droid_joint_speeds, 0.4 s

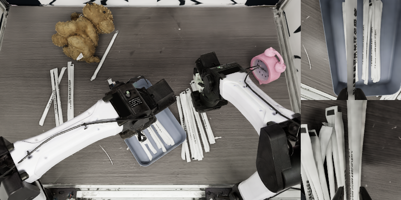R joints 17 103 68 -56 -1 4, 296 -211 47, -3 1 -100, 23 -97 -2, 17. L joints -55 108 97 -75 -7 -86, 214 15 147, 11 4 -99, 50 -86 2, 7. Camera 52 -29 843, 32 0 -95, 0 -100 0

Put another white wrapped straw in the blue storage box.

[0.01, 0.00, 0.00, 0.00, 0.00, 0.01, 0.82, -0.13, 0.13, -0.23, 0.33, -0.01, -0.18, 0.94]
